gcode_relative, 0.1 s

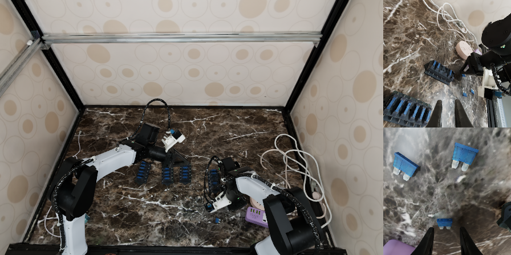R 218 -232 19, 2 0 -100, 92 38 1, 34. L 349 -50 135, -9 -89 -44, -80 -20 57, 15. Camera -100 -74 929, 62 -1 -79, -2 -100 -1

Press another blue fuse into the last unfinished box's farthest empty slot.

T1 G91 G1 X-1.8 Y-0.1 Z-2.5 A-0.2 B0.5 C0.0 S33.7
T2 G91 G1 X0.0 Y0.0 Z0.0 A0.0 B0.0 C0.0 S16.4
